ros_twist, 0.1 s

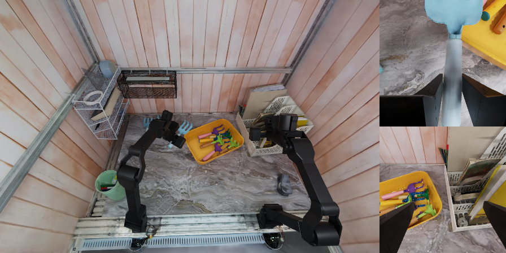R 349 -306 293, 79 1 -62, 1 -100 0, 86. L 420 147 113, 28 -27 -92, -58 -81 6, 18. Camera -111 67 892, 63 -2 -77, -2 -100 0

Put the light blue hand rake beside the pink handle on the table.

right_twist: {linear: {x: 0.000, y: 0.000, z: 0.000}, angular: {x: 0.00, y: 0.00, z: 0.00}}
right_gripper: {position: 0.086}
left_twist: {linear: {x: -0.082, y: 0.249, z: -0.119}, angular: {x: 0.05, y: 0.13, z: 0.75}}
left_gripper: {position: 0.000}
